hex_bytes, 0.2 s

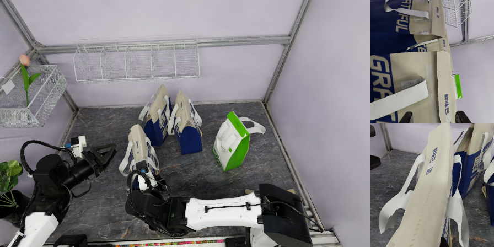R -148 612 294, -37 29 88, 92 0 39, 11. L -267 571 360, 64 13 76, 28 -96 -7, 42. Camera 824, -1 77 64, 100 2 0

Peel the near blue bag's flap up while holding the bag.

800800800800800800EB37B18138337C07DC765932
